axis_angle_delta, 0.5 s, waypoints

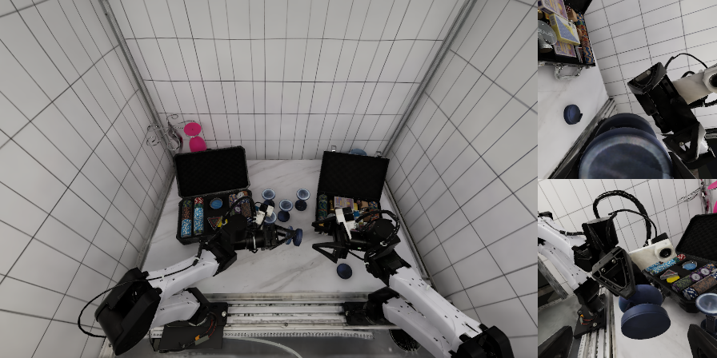R 175 -87 262, 16 99 -1, 93 -15 -34, 92. L 191 -4 225, 16 -98 -13, -24 -17 96, 61. Camera -122 66 892, 64 -1 -77, -1 -100 0

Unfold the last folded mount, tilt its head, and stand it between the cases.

right position: 0.0 0.0 0.0; rotation: 0.06 -0.24 0.97 0.2; gripper: 9.2
left position: -0.3 0.0 3.2; rotation: -0.93 -0.34 -0.09 13.5; gripper: 2.0
